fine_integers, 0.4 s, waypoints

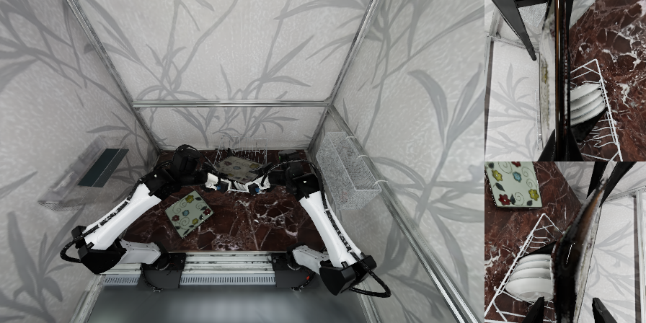R 262 -113 344, 43 74 -51, 55 24 80, 42. L 251 7 358, 40 -73 -55, -64 20 -74, 7. Camera -127 -72 905, 64 1 -77, 0 -100 -1
26210,-11324,34423,11496,24104,15087,4238,25082,667,35763,-12994,24270,-14906,687

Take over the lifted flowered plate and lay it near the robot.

26405,-11444,34074,11729,24041,14958,0,25310,492,36085,-12894,24105,-15133,0
